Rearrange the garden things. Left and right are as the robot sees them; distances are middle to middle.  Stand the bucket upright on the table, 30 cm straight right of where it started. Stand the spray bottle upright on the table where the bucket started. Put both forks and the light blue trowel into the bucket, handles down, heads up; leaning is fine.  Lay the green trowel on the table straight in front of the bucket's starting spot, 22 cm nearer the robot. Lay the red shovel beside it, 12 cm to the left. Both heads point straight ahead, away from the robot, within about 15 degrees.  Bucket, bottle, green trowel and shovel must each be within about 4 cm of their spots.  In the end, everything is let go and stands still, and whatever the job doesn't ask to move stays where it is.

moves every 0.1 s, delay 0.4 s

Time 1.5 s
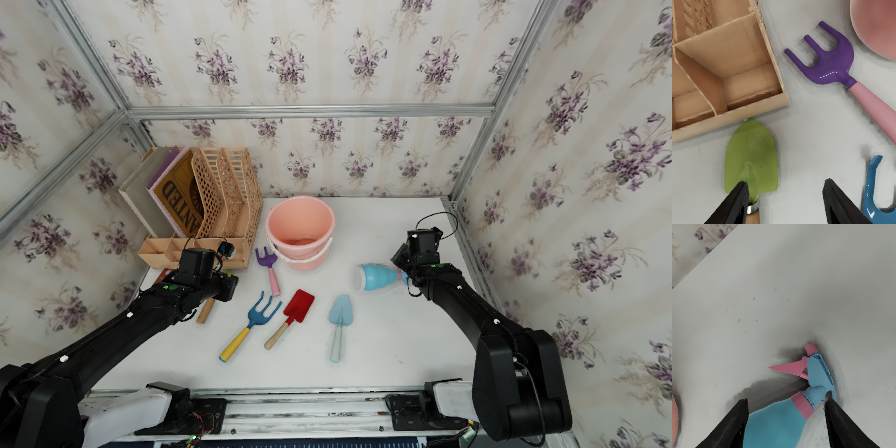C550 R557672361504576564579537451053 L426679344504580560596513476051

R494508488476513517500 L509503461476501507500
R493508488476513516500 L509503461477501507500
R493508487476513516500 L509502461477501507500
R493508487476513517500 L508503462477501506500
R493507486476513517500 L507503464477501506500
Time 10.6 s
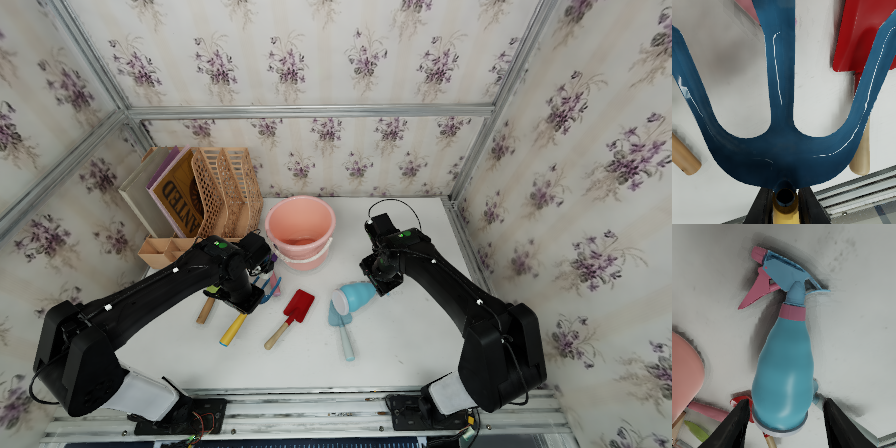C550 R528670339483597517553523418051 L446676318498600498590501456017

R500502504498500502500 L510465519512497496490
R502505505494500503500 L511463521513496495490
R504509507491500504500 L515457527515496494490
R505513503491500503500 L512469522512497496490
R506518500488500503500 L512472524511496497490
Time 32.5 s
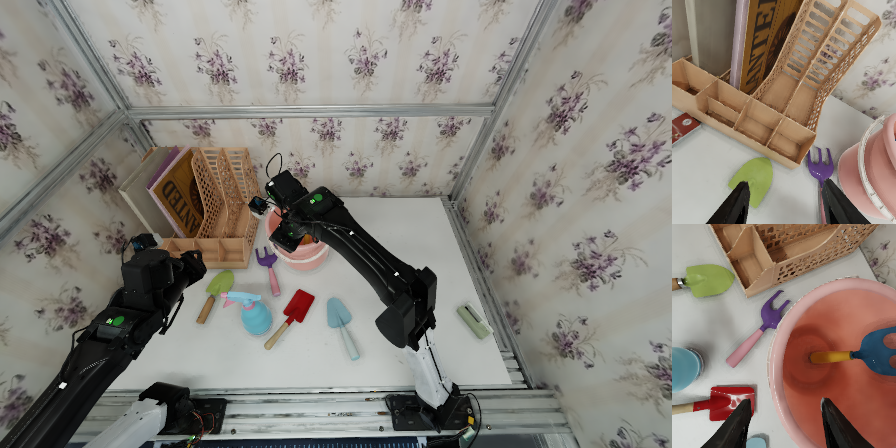C550 R468643357462586535545484588049 L412643344483546587584460537050

R493498490496494504500
R492496492497494505500
R491495493498494505500
R491495494498495505500
R492495496499496505500
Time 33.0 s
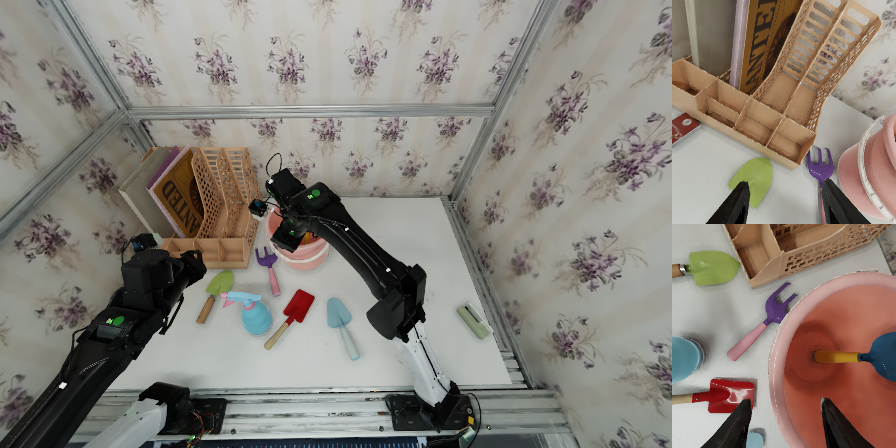C550 R468646357464588529540487590049 L412643344483546587584460537050

R493495497500497504500
R495496499500498503500
R497497500
R499497501
R500498502
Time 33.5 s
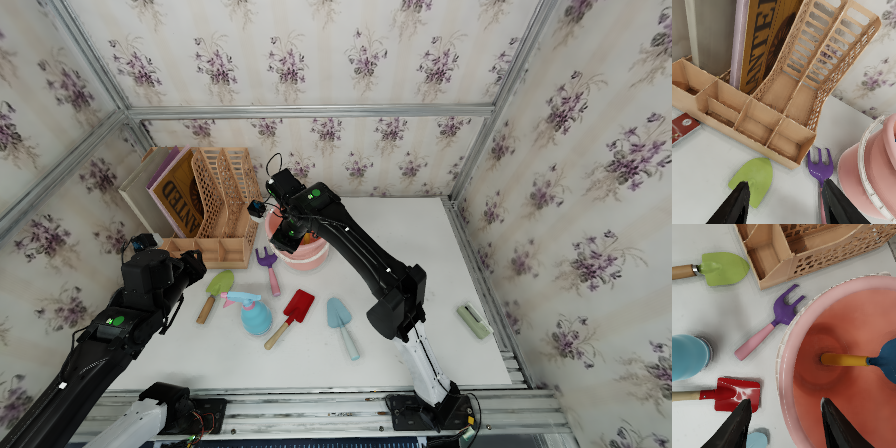C550 R467646355461588525537490592049 L412643344483546587584460537050

R500498501
hold
hold
hold
R509504499500496497500
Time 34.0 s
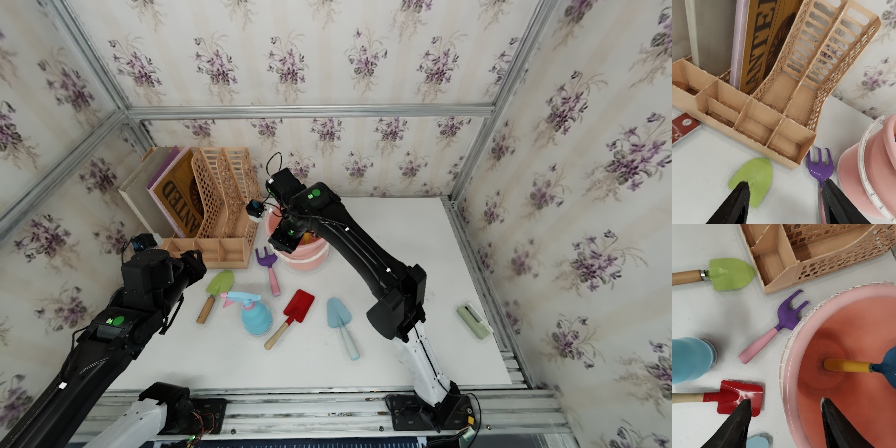C550 R466645355458587525536491593049 L412643344483546587584460537050

R517509499499491494500
R520517499499488493500
R520520498498487493500
R512516494498490494500
R501509495500492498500
R495508496500495499500
R494512497499496500500
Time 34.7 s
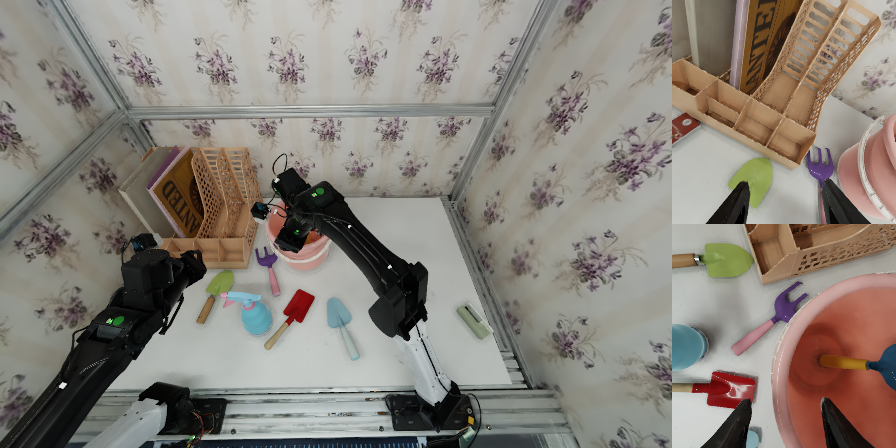C550 R470649357461590521530490595049 L412643344483546587584460537050

R494512498500497500500
R495512498
R495510498
R493506498
R493508498
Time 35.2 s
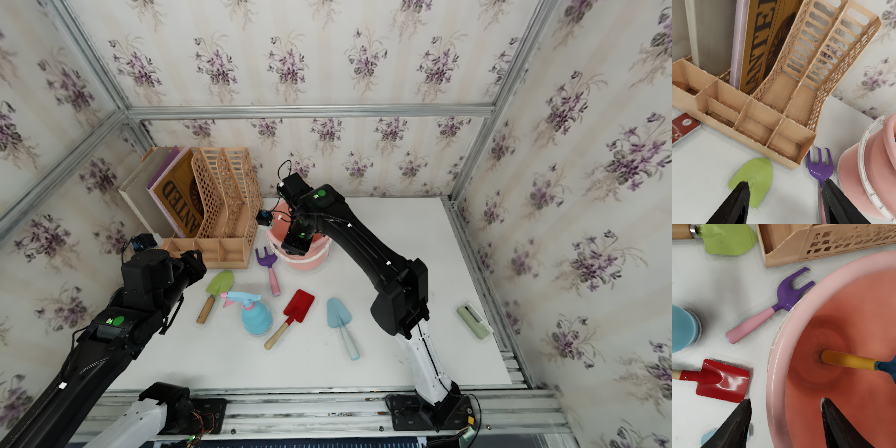C550 R472654357463591519523490597049 L412643344483546587584460537050

R493511497
R494513496
R495512495498498499500
R496510495498499499500
R496507495
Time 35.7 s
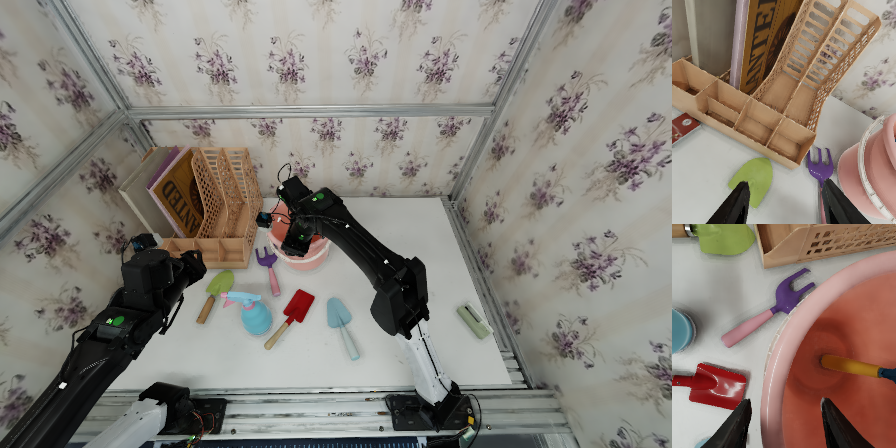C550 R471656358462590519523489597049 L412643344483546587584460537050

R496508495498499499500
R497508494497499498500
R497508494497499498500
R498507495498499498500
R499506496
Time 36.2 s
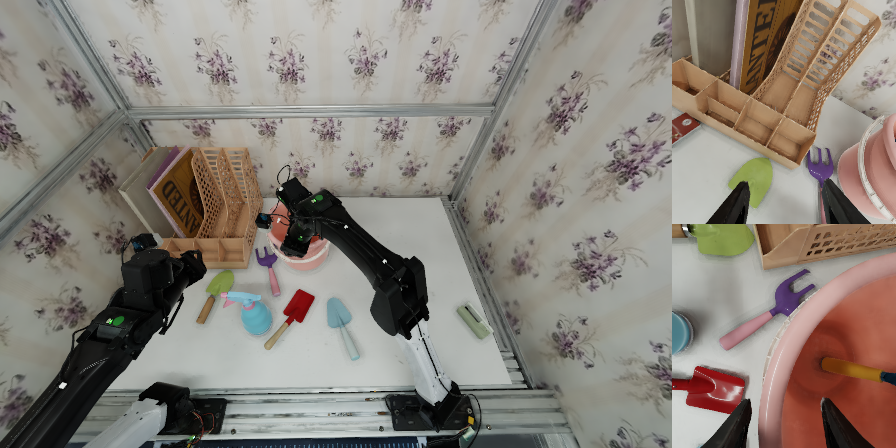C550 R470658359462590520523488597049 L412643344483546587584460537050

R500504498
R501503499
R501502500
hold
R500498501
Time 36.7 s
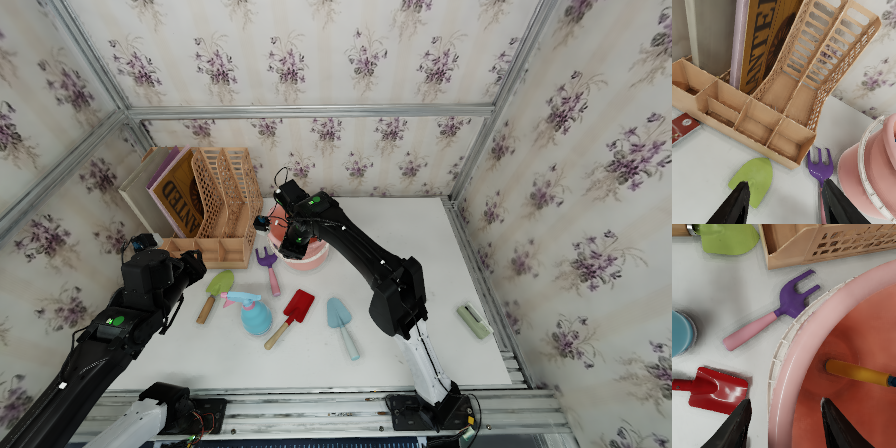C550 R469659357462591518521489597049 L412643344483546587584460537050

R500498501
R500498501
hold
hold
hold
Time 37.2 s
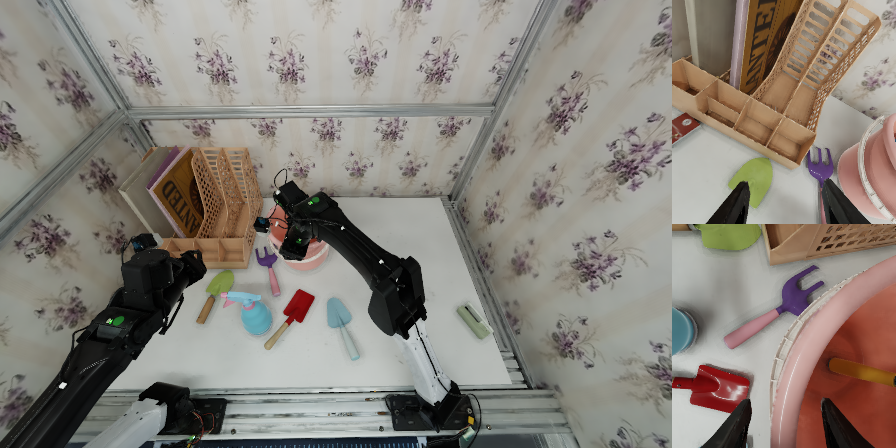C550 R469660357463591517521490597049 L412643344483546587584460537050

R500499501500500501460
R500499501500500501460
R500499501500500501470
R500499500500500500485
R500499500500500500486
R500499500500500500486
R500495501
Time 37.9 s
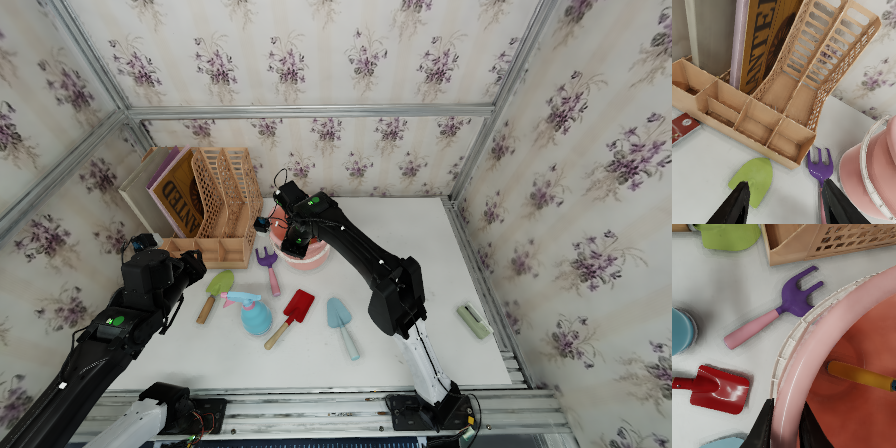C550 R469660357463591517521490597015 L412643344483546587584460537050

R500490500
R500486500
R501482501
R505481502
R508481503503501502490
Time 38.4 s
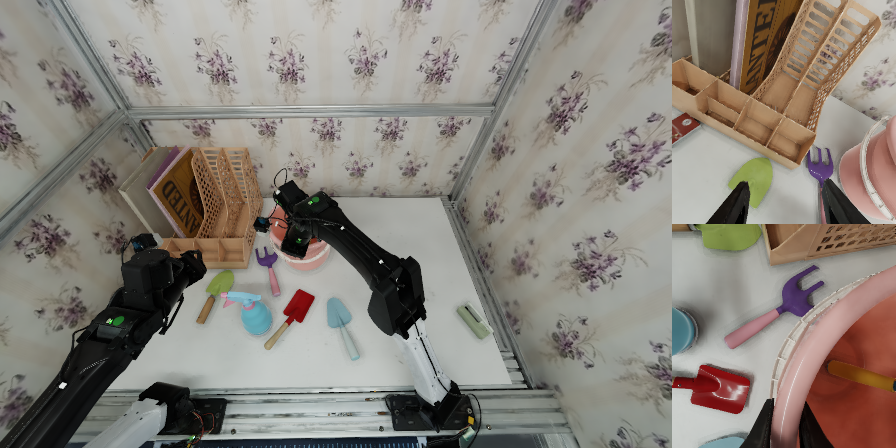C550 R469660357463591517521490597015 L412643344483546587584460537050

R512483504504502501490
R516482505505502502490
R523480506506502502490
R530479505506503502490
R536479506506503502490
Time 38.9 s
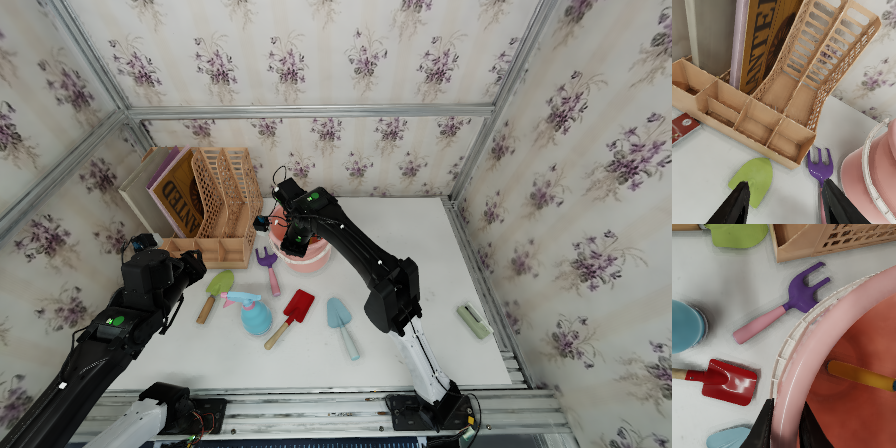C550 R470658355465593513521494598015 L412643344483546587584460537050

R538480506506503502490
R540480506507502502490
R542481506507501502490
R544481506507501502490
R546482506507501503490
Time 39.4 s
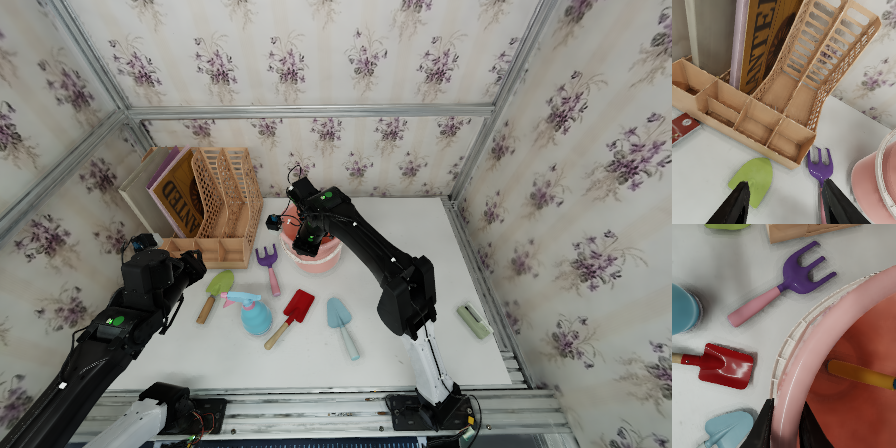C550 R479658356466593513524495597015 L412643344483546587584460537050

R536482506508500503490
R535483505508500503490
R535483505508499502490
R531483504508499503490
R537483504508499502490
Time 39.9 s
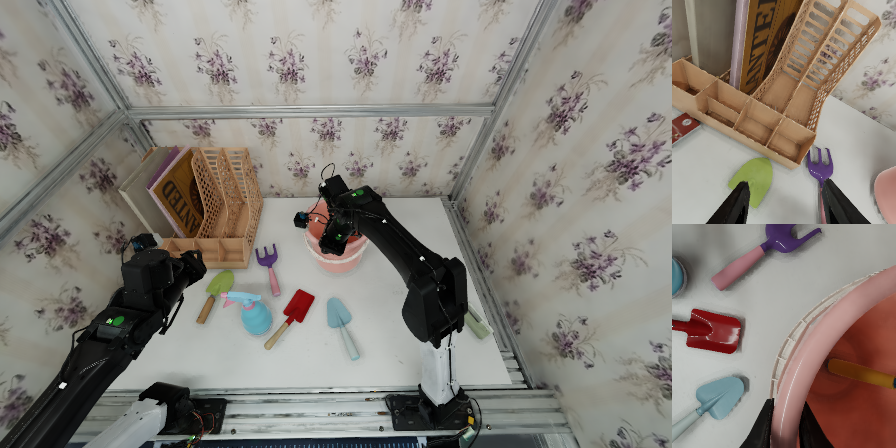C550 R497658357466593514529496596015 L412643344483546587584460537050

R540483504508500502490
R530483503508499502490
R531483503508499501490
R532483502507498501490
R535483500507498502490
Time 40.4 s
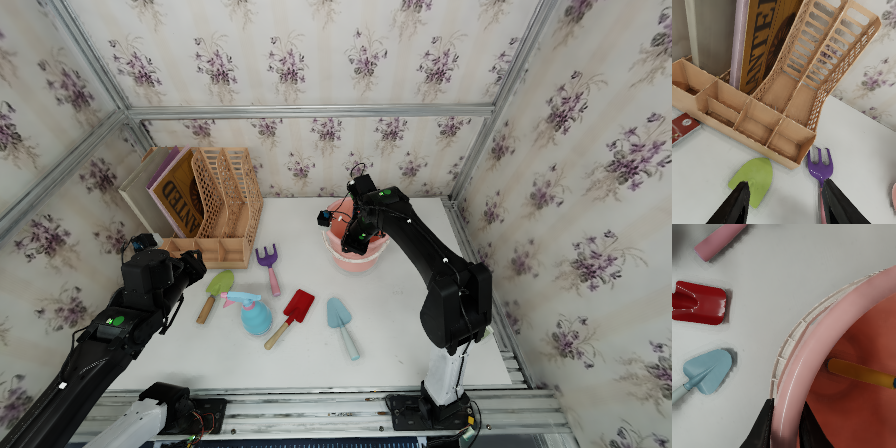C550 R511658358466593515531496595015 L412643344483546587584460537050

R537482500507499502490
R533483499507499501490
R527484498507498501490
R520485498507498501490
R517485498507498502490
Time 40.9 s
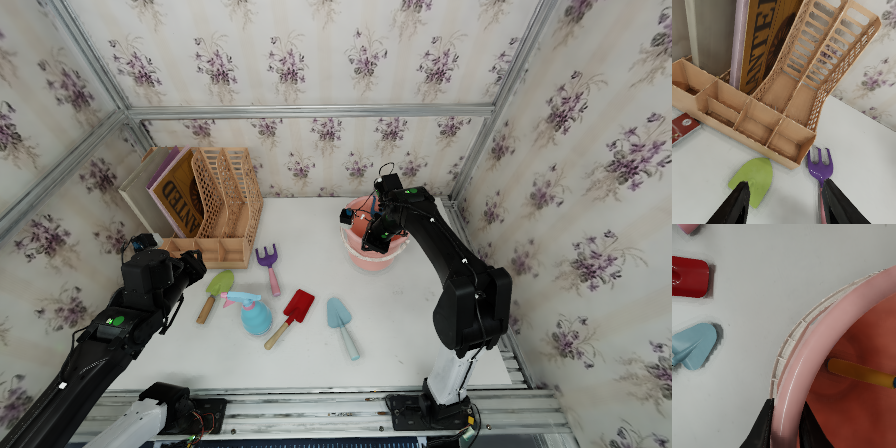C550 R524658359466593516534496594015 L412643344483546587584460537050

R514487498507498502490
R513488499506499501490
R508489499506499501490
R504491500506499501490
R502494499506499501490
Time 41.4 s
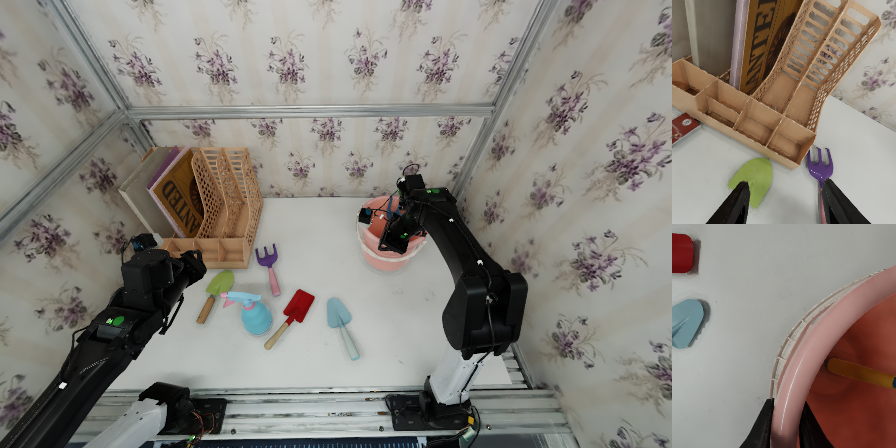C550 R536658360466592518537496593015 L412643344483546587584460537050

R502496500506499501490
R501499500505499501490
R501501501504499501490
R501502501504499501490
R501501500503500501490
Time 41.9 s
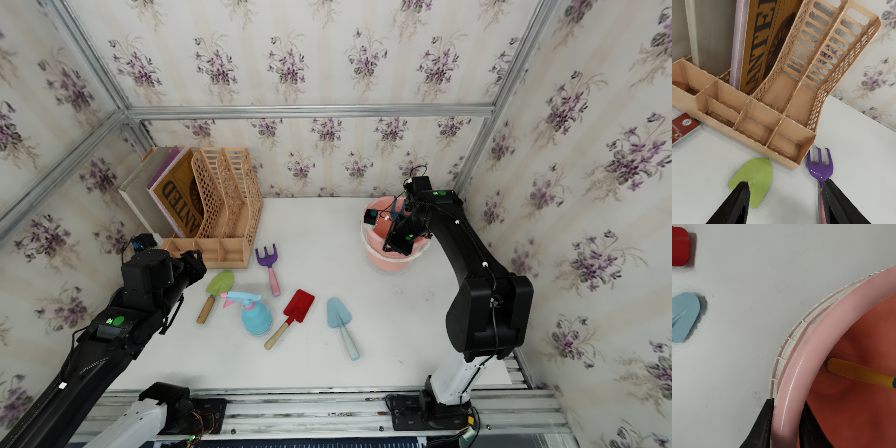C550 R539658359466592519537494593015 L412643344483546587584460537050

hold
hold
hold
hold
hold
